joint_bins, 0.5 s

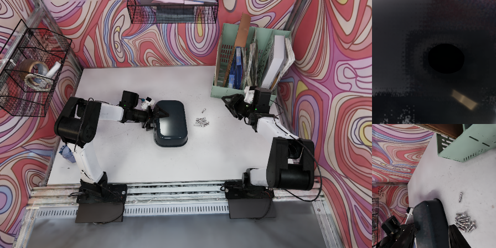R joints -5 75 35 4 -39 51, 353 -232 155, 70 57 -44, -18 -46 -87, 40. L joints -17 110 52 2 57 -40, 328 63 57, 6 -88 -46, 7 -46 89, 91. Camera -187 -44 882, 51 -1 -86, -3 -100 -1

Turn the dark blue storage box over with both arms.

157 127 136 139 196 89 109 128 128 128 128 128 128 254
